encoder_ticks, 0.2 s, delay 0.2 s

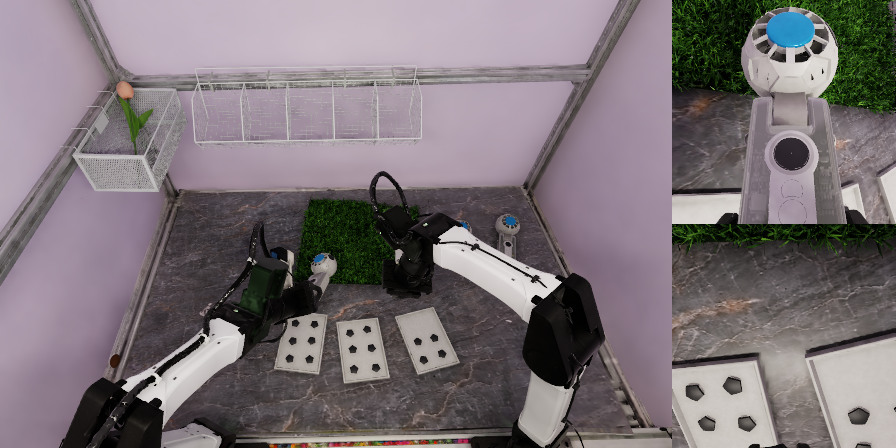R joints 36 107 92 -67 -3 41, 305 -76 118, 7 12 -99, -9 -99 -13, 18. L joints -26 72 39 -9 9 -35, 308 125 119, 58 -47 -66, -10 -85 51, 46. Camera -120 67 878, 64 -1 -77, -2 -100 -1
2458,3265,3089,1282,2018,2511,18,1750,2863,2488,1946,2153,1654,46

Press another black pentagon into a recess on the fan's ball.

2552,3333,3307,1246,2089,2682,11,1750,2863,2488,1946,2153,1654,0
